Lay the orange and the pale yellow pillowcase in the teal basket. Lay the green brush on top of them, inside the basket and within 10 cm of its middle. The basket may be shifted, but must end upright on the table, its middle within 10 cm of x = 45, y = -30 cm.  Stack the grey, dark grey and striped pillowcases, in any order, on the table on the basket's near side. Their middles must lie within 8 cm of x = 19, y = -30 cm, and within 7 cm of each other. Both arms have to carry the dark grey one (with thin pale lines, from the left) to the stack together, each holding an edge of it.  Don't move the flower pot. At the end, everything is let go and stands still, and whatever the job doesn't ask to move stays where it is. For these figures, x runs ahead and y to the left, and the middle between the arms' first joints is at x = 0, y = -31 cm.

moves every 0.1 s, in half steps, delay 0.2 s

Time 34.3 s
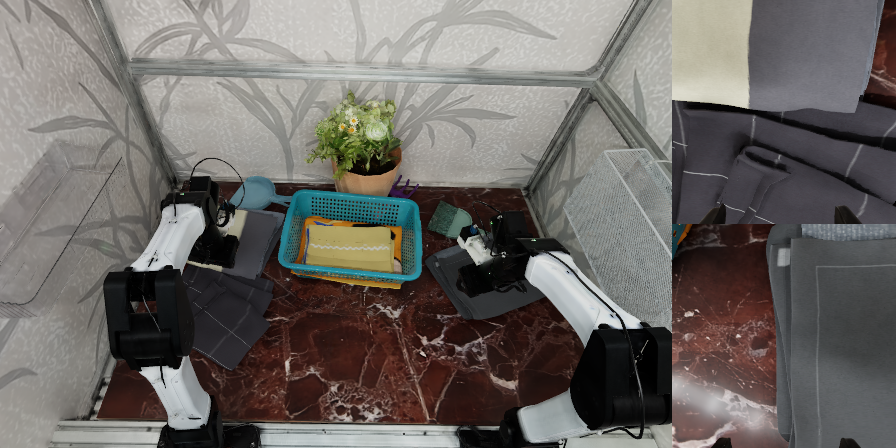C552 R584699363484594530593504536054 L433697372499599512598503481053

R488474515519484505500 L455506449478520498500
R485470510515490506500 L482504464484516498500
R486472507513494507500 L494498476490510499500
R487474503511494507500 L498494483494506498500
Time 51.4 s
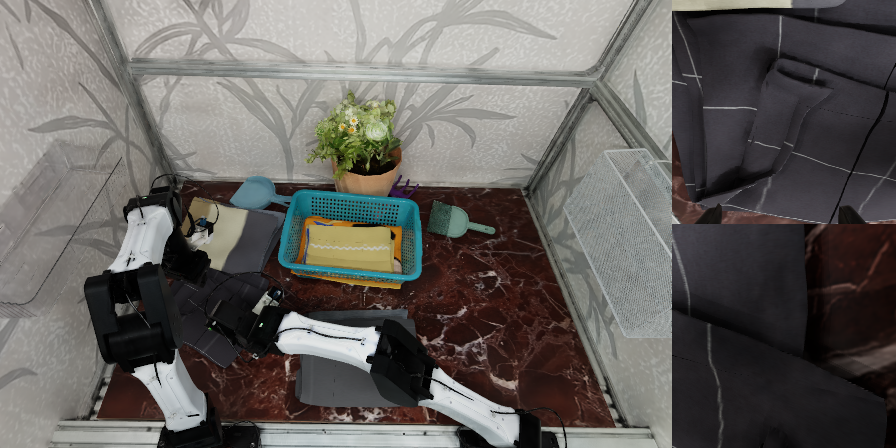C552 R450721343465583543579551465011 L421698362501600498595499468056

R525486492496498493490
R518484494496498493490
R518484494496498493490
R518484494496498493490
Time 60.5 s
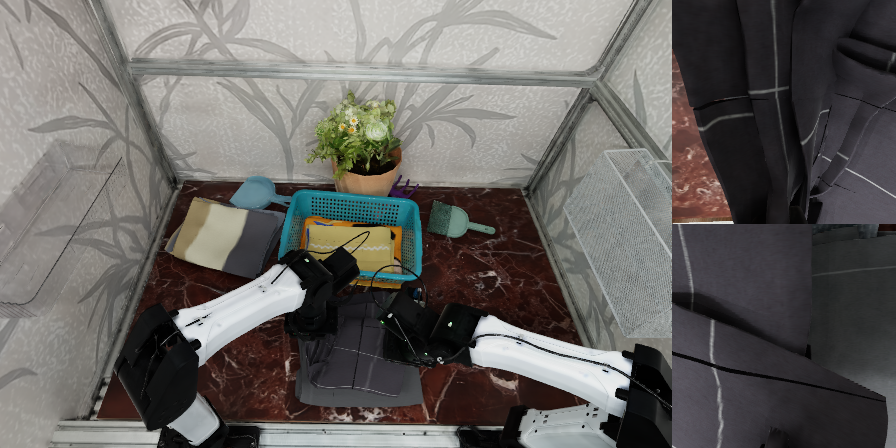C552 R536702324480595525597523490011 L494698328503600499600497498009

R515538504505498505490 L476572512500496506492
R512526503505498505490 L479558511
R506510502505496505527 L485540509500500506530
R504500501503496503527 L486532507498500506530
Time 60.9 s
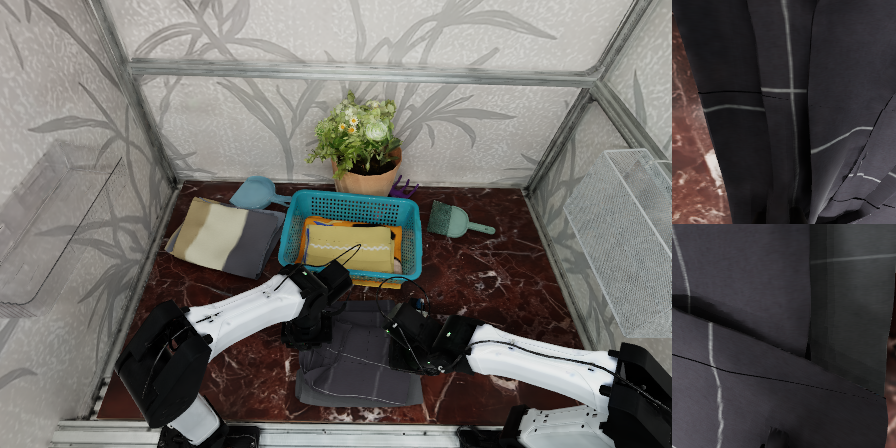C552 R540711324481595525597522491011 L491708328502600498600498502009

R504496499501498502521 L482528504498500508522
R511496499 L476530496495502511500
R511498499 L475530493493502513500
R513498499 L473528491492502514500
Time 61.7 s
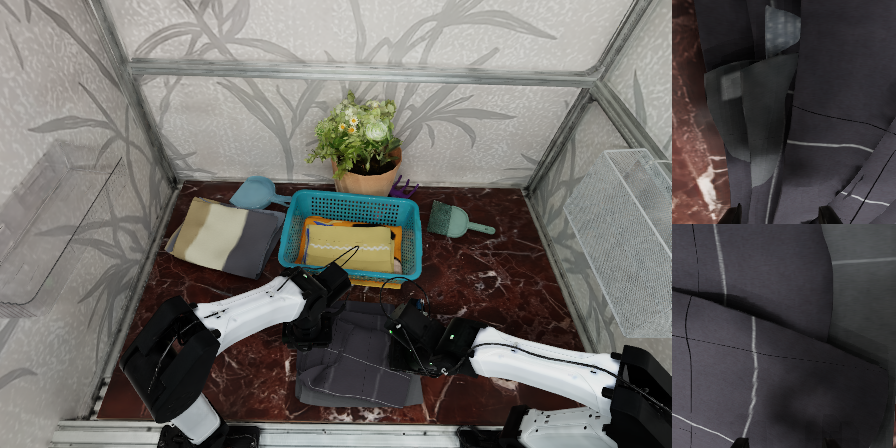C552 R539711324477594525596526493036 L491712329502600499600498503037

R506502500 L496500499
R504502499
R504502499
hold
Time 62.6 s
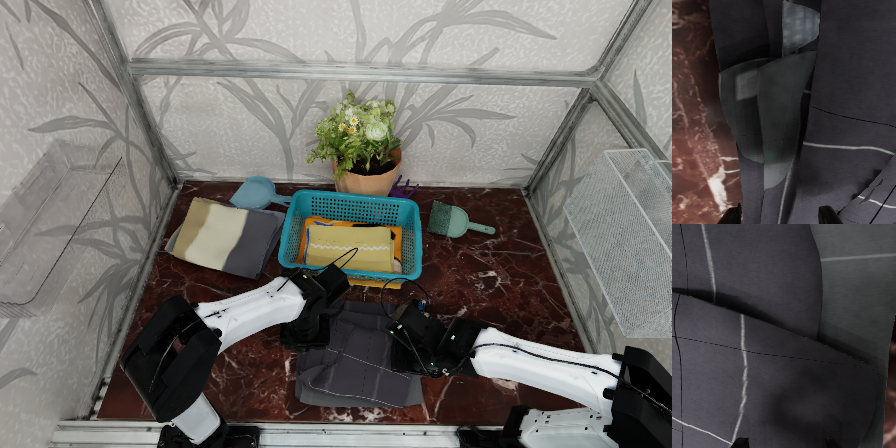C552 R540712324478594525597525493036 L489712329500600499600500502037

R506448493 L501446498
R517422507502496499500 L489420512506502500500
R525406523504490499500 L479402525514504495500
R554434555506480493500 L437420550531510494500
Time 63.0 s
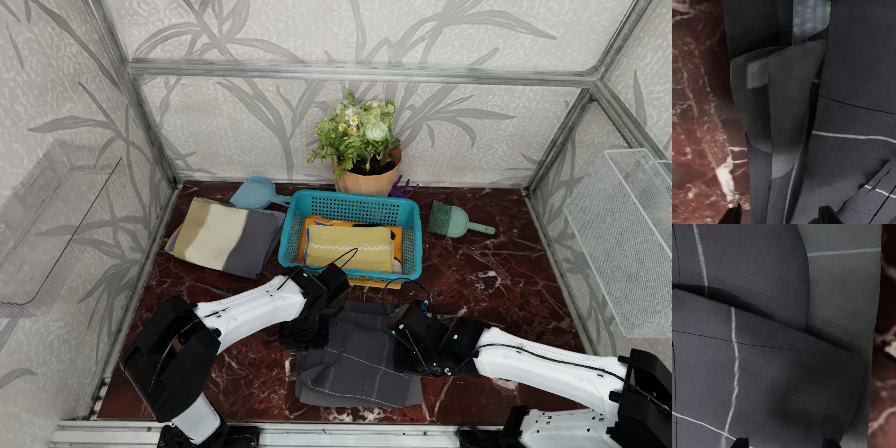C552 R542709323479595525597523493036 L489710329498600497600502502037

R576466574504470485500 L401446569543514495500
R588490589505458483506 L378472588552520497500
R582494598505446483506 L376486602558528499500
R577494609508440486505 L394488627567534497500
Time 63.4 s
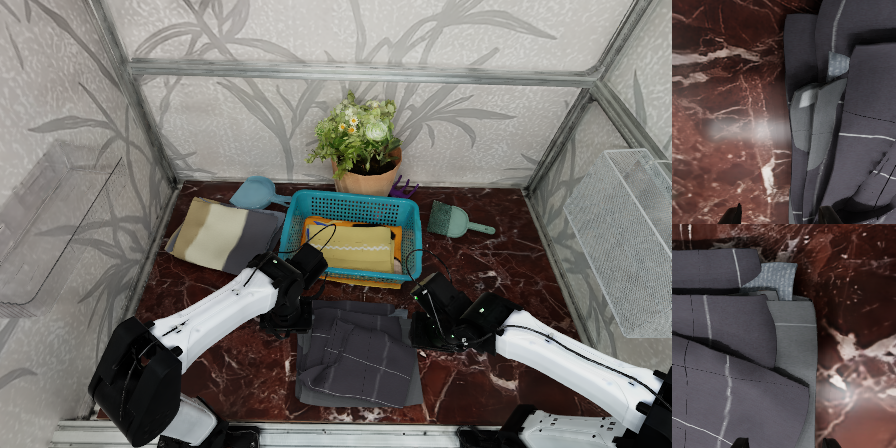C552 R552699334482594529598520496038 L477700335501600510600499501037

R572490618510434486500 L411484650573538496500
R571490622511432488500 L436482673567538495508
R572488628513432489500 L457476689564538492508
R573488631515434490506 L480478704558538490511
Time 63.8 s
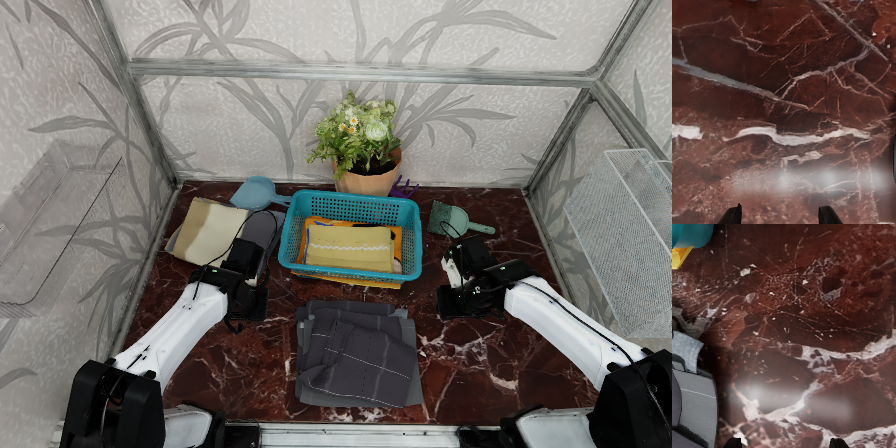C552 R570700351489596526599508513043 L455703349501595532600500496039

R573490631515436490506 L494472711556536490507
R575490631515436490505 L503458708558532490509
R577492632515438490500 L505450696556526490506
R578494628513438489500 L506450650548520490505
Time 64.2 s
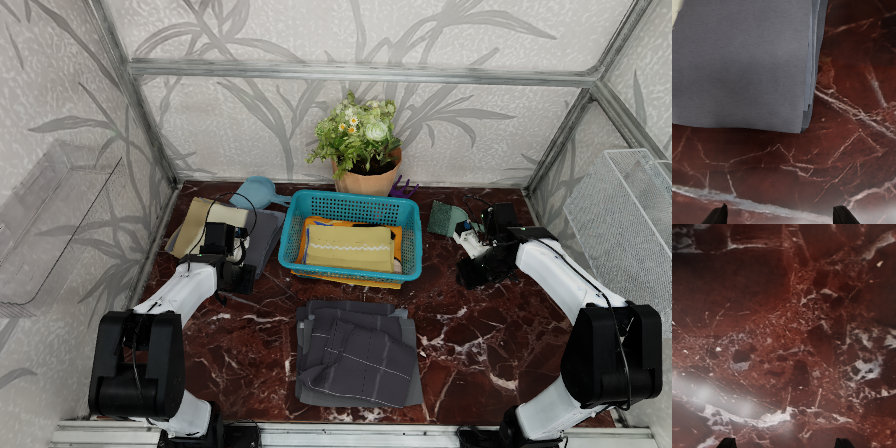C552 R586700372491596527593498537049 L447709373508589545599499484052

R579498626511440488500 L509452616541516492500
R577500624509442490506 L511452575533514494500
R578502620509442490506 L512454555526510494500
R564504602506448493505 L511456544522508495500
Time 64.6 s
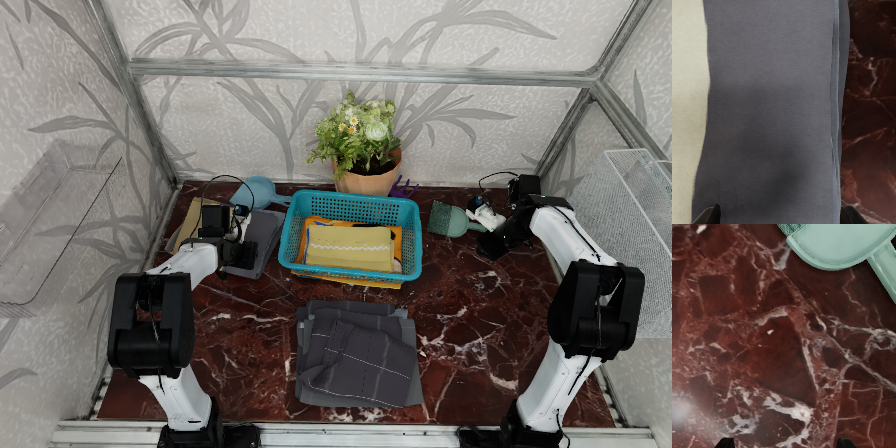C552 R603699394493595531581487558051 L446709390514582556597499477058

R551508582503454495500 L508460539520506495500
R526510550500464500500 L509462537518506494500
R507512529497470503500 L509464536518506494500
R492512508494480507500 L506468531516504496500
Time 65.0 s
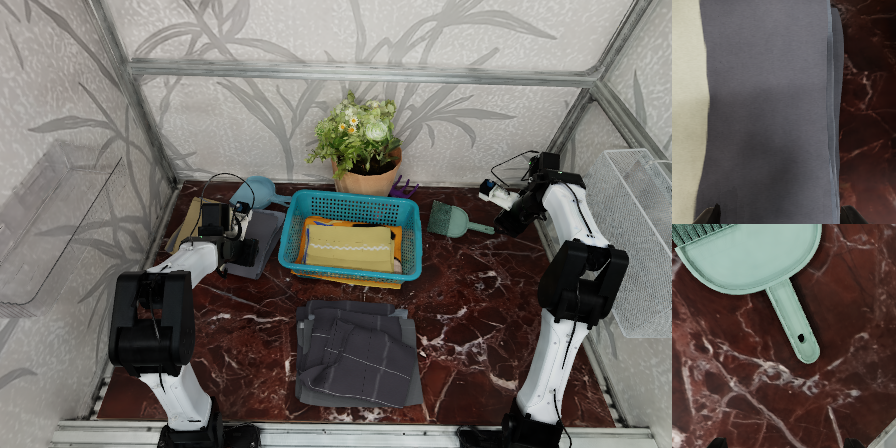C552 R617698412495593535566476572057 L447708392516580558597499475058

R485512502496486509500 L505478520511502499500
R482514499497492512500 L502490509506502500500
R483514502497494512500 L501496502
R482512504499496512500
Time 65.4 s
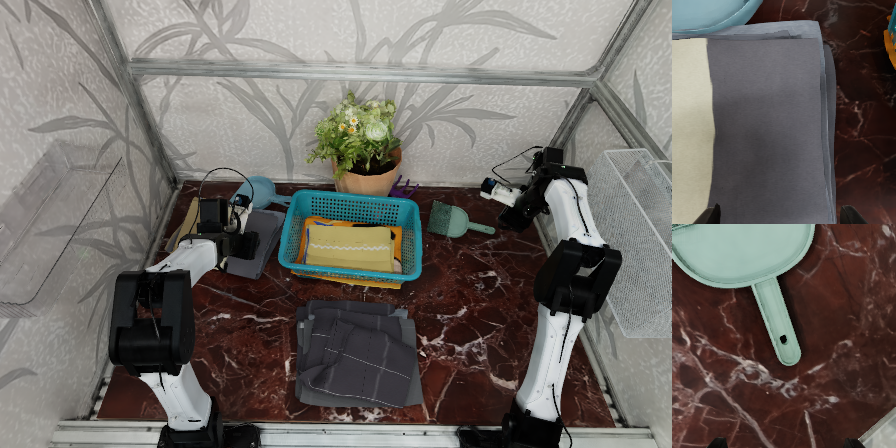C552 R619698414494594534559476577057 L448704396518576563596499473058

R484512504499496512500
R486510505499496510500
R493508504500498506500 L499504498
R497502503
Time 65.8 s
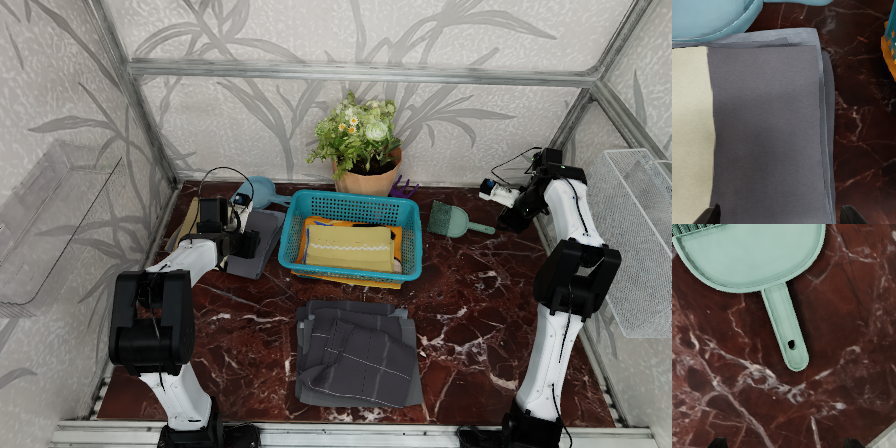C552 R618699414491594533558478578057 L448703397519575564596500472058

hold
hold
L499502498
hold
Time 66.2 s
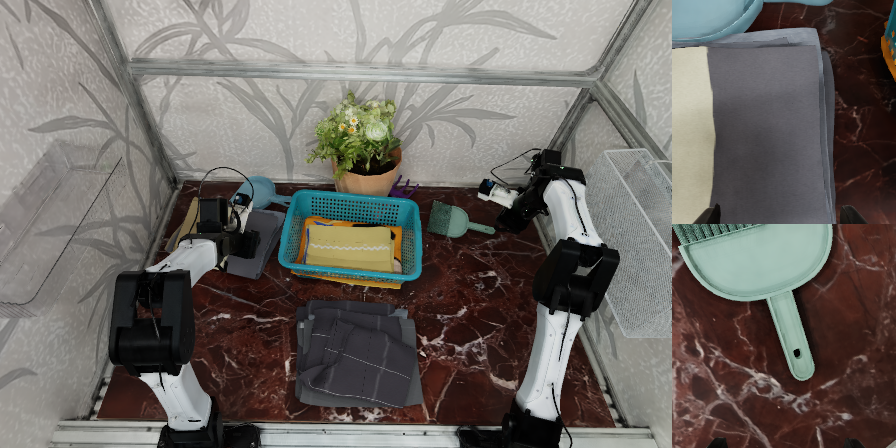C552 R617700414488594532558480579057 L448703397519575564596500472058

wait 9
R500512508500500500514 L514514487498494499500
R497526518500500500514 L526528478498490499500
R495550536500500500508 L532544480500488500500
R490572547 L536542491502488499500
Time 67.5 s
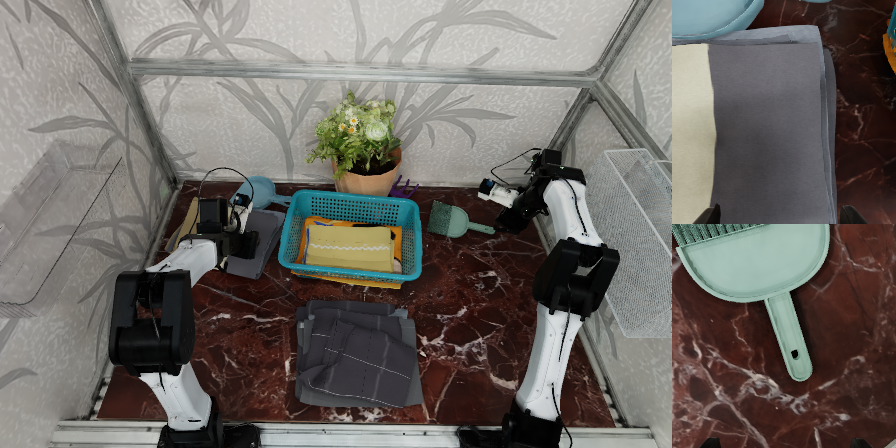C552 R617700415489594533558479579067 L448705396518576563596500473058

R489566541 L523520508509488498500
R487566534 L518534525509490498500
R483562535 L518556534507492498500
R484542531 L518554527505494497500
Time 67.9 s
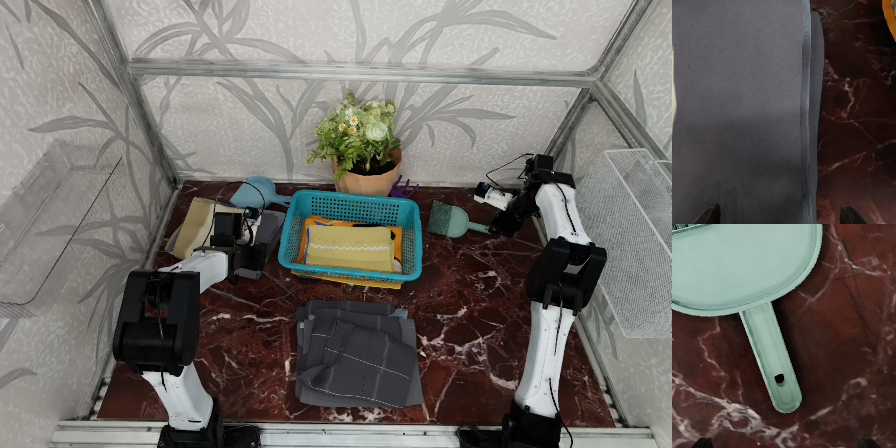C552 R618710420488594533558480579071 L452712393515577562597500477058

R486550521 L518554519505496497500
R489554512 L517546515507496498500
R490548508 L515544512507496498500
R489546503 L512550501
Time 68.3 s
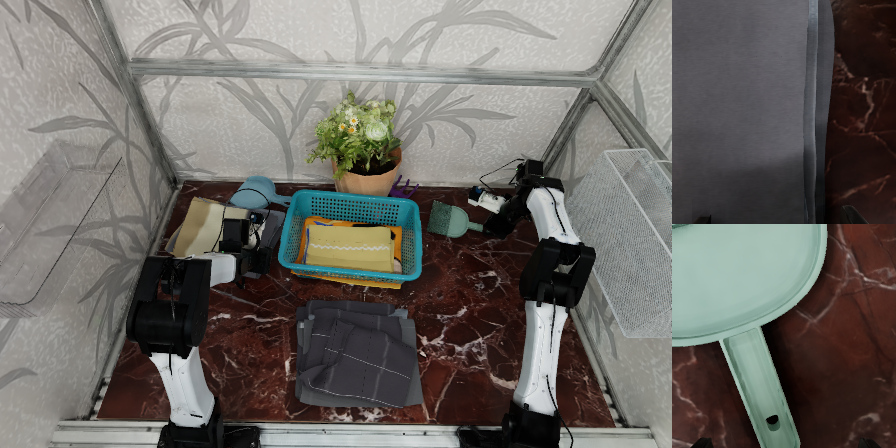C552 R617716424488593533558479579071 L454720396514576563598501478058

R491536504 L509548488495498497500
R489534501 L508548479488498497500
R490540499 L509548475484498498500
R488550497 L507548473484498498500
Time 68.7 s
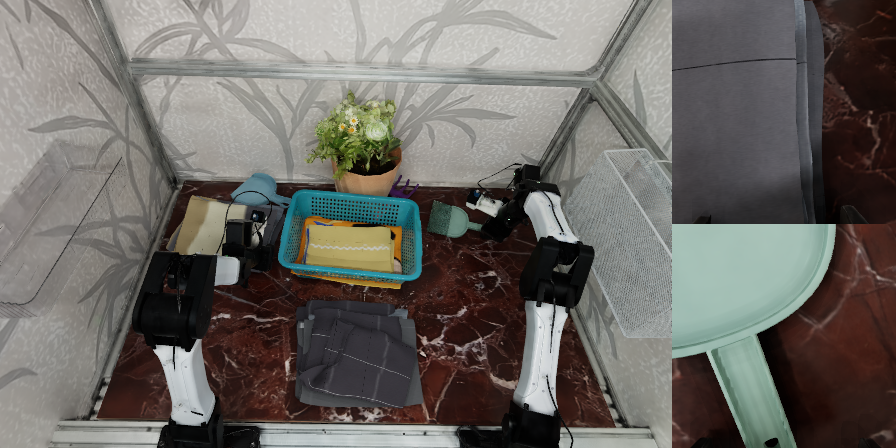C552 R617720425488593534558478579071 L454721401513571569598503479058

R488550497494502500460 L508548471484498498460
R489550495492500500460 L508548471484498498460
R489546493492500500460 L510548470482500497461
R489540493492500500468 L499542471482498499481
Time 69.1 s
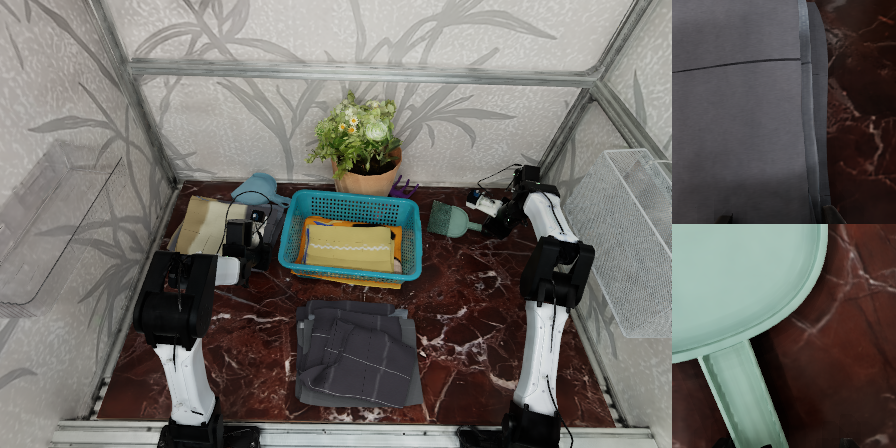C552 R617721426488593536558477578042 L455721401514570570598502479030

R489538493492500500475 L493540471483498502492
R488538489490500499479 L493538471483498502492
R488538489490500499479 L493538471483498502492
R488538489490500499479 L493538471483498502492
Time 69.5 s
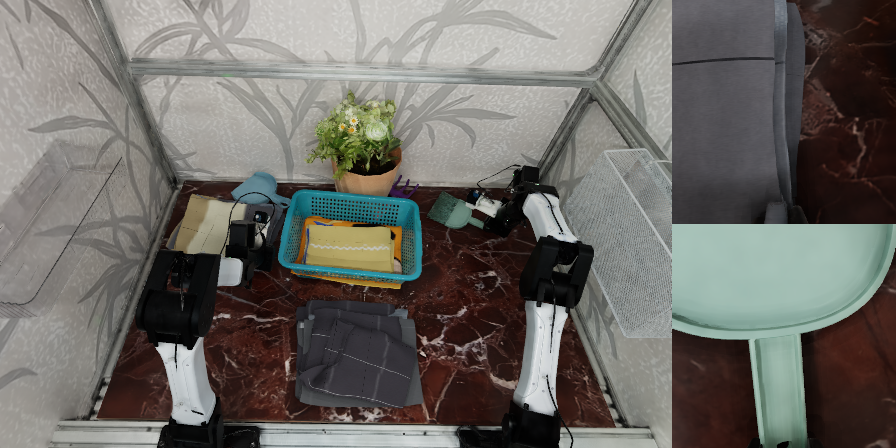C552 R618721426489592537558476578022 L457721401515570570598500478009

R489518487492500498490 L495512472482500497492
R488498489495500497490 L493486471482500491492
R490470489500500494490 L491452473479500478492
R490444489507500489490 L488420474478502467492
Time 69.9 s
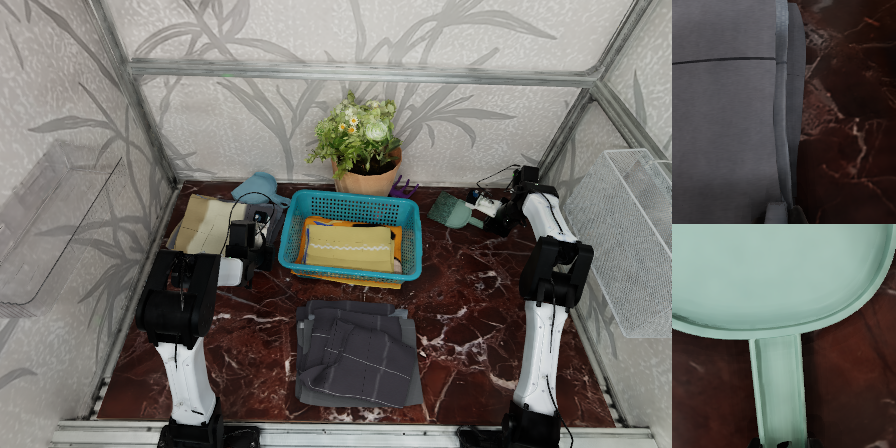C552 R618721426489592537558476578022 L457721401515570570598500479009

R490432489507500487490 L486400482482500464492
R491420494511500488490 L489380501493500463492
R498424501513500491490 L499388512507502475492
R501428504512500493490 L506406518513504483492
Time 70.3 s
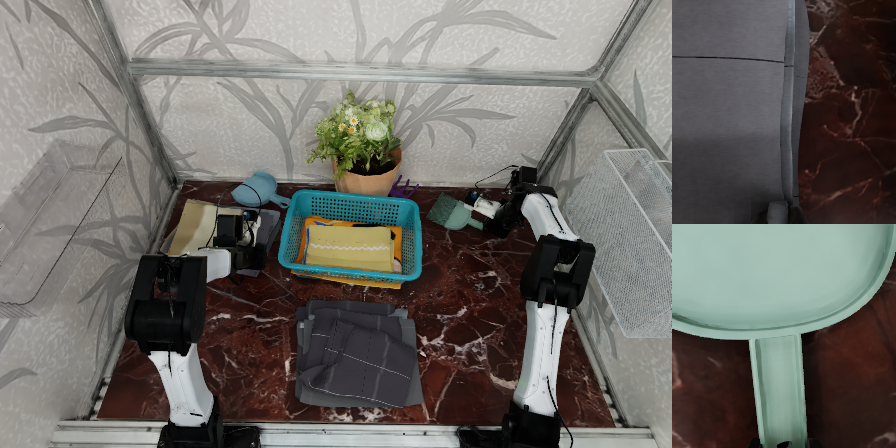C552 R616721424492593536558475578022 L454718395524578557597483482009

R504428509514500493490 L508424519517504490492
R503430511514500495490 L506426524520504495492
R501430511514498495490 L502422532524502496492
R501430511514498495490 L499422535526502496492
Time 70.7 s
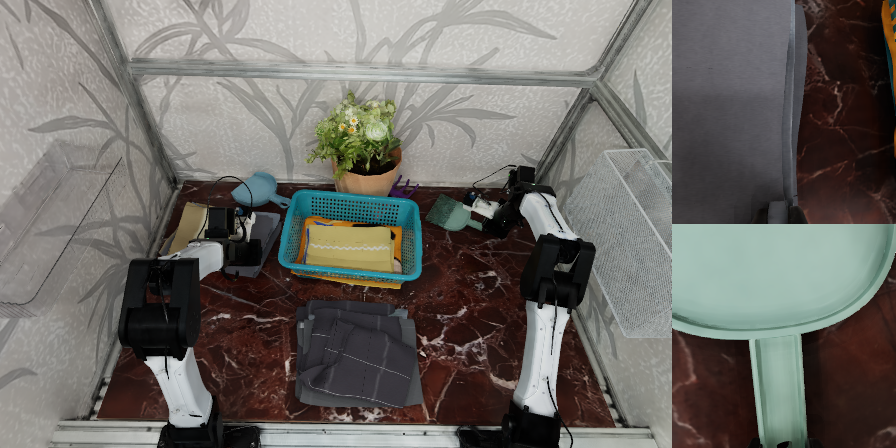C552 R616720423493593535557475578022 L454715393530579553595474484009

R501434511514498495490 L499424535525502498492
R500448508511498499490 L499440529521502499492
R497472505506498500490 L501466519513502499492
R497498503 L502490509
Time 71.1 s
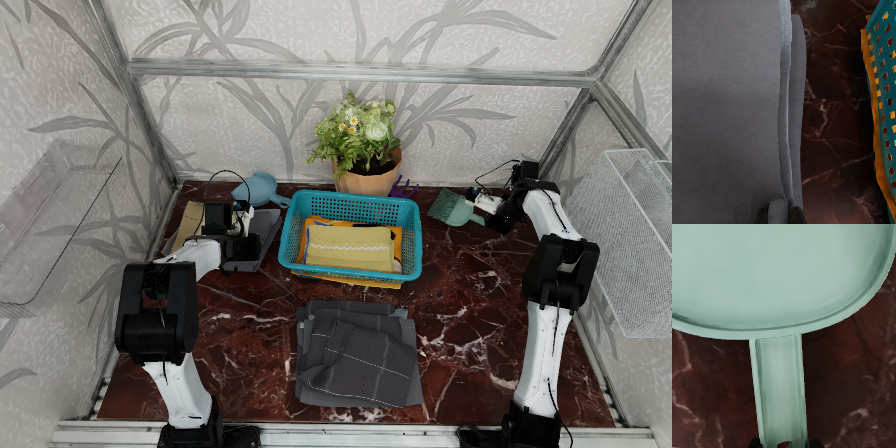C552 R617713424495592539557470577022 L454708396532576557595474482009

R498510501 L499504502
R498512501 L499506502
R498510499 L499506502
R498510499 L499506502
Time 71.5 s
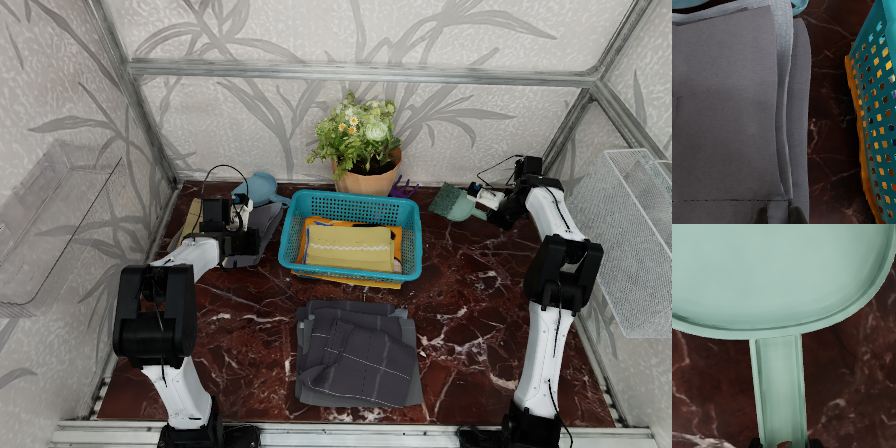C552 R616710425495591541557468576022 L454704397533573560595474480009

R498510499 L500506500
R498510499 L500506500
R498510499 L498506499
R498510499 L500506500
R498510499 L500506500
R498510499 L500506500
R498510499 L498506499
R498510499 L500506500
R500510500 L500506500
R500508500 L500504500
R500506500
hold
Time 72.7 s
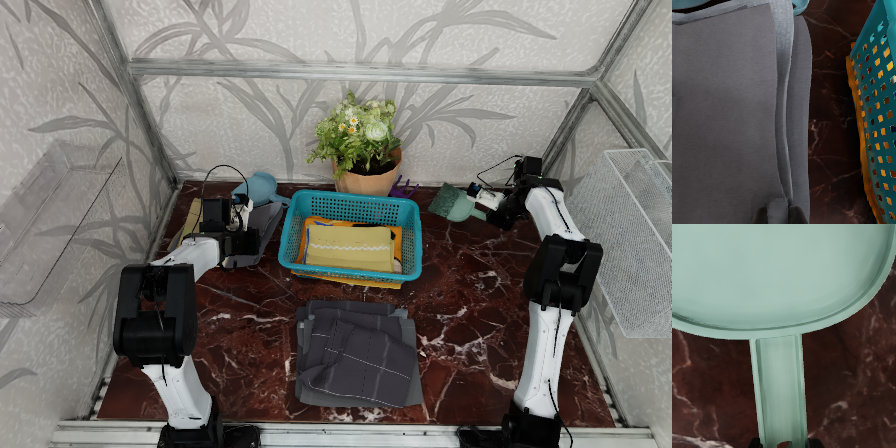C552 R616711425495591541556469576022 L454705398533573560595474480009

hold
hold
R502476501505500497490 L498498477501498504492
R501454502508500494490 L498496454500496506492
R500410500513500491490 L497492408501494511492
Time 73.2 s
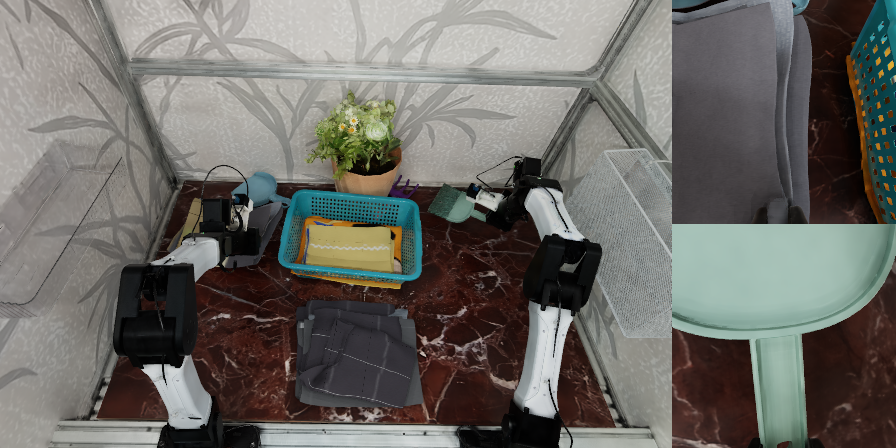C552 R616711425495591541556469577022 L454705398533573560595474480009

R501368498518500486490 L496480375503490513492
R501328490521502485490 L493470360506490516492
R504298485522502485490 L495468360506488516492
R483312471518500486490 L494480358502488517492
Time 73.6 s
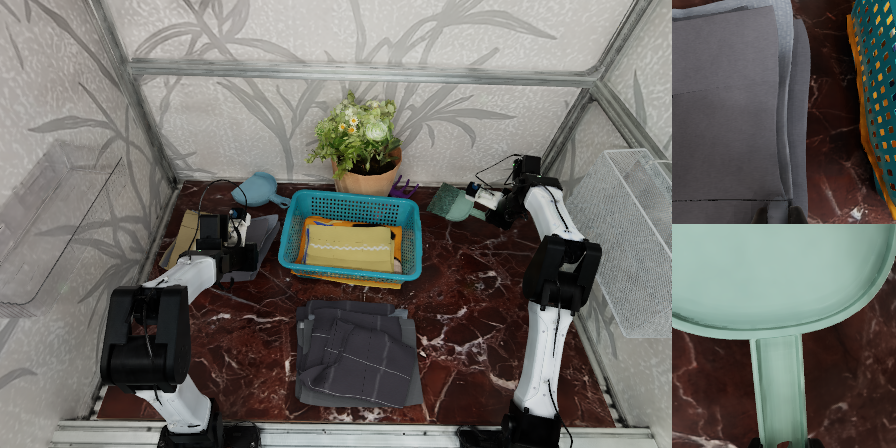C552 R615707425495591542555467577022 L454704384528574561596478482009

R462346457511496488490 L492492351498486516492
R422408442503490490490 L490500349493484517492
R397448444500484494490 L487506346492482516492
R384472447500482494490 L489510344490480516492
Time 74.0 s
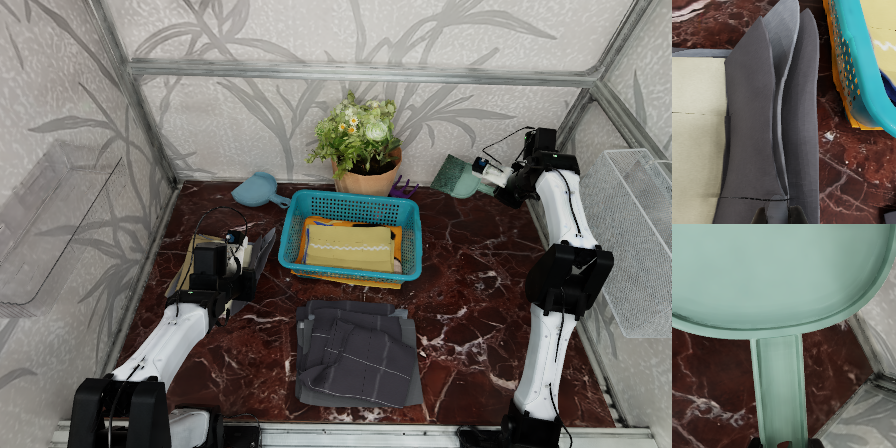C552 R611683424498586551552457574022 L454697364521571567598488483009

R385472459508484494490 L488516342487478517492
R388468469512486493490 L496524356483478516492
R392464472516488494490 L498530373481476518492
R393458476518490496490 L504532398481474516492
